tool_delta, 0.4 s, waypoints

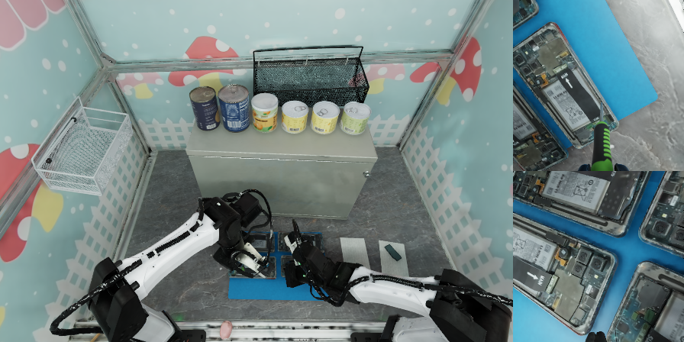R 67 852 292, -53 75 39, 84 40 36, 0. L -66 757 278, 12 99 -8, -56 0 -83, 13. Camera 908, -2 78 62, 100 3 0

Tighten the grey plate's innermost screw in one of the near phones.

R529500459501509487500 L572502503515534467498
